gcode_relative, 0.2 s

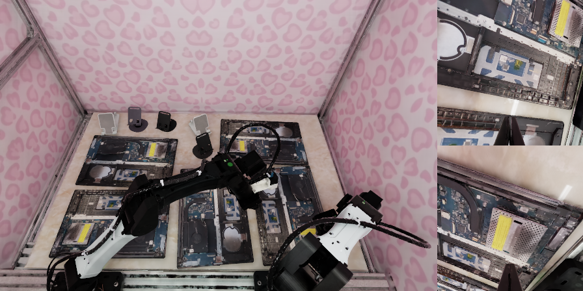R 132 -417 83, 18 8 -98, -93 -31 -20, 0. L 227 -219 78, -13 -47 -87, -91 -29 29, 0. Camera -139 -80 882, 62 -2 -79, -1 -100 2

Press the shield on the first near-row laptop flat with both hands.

T1 G91 G1 X-0.3 Y-0.4 Z0.5 A0.4 B-1.8 C3.7 S0.0
T2 G91 G1 X-11.5 Y-23.1 Z-0.7 A-3.9 B1.1 C2.0 S0.0
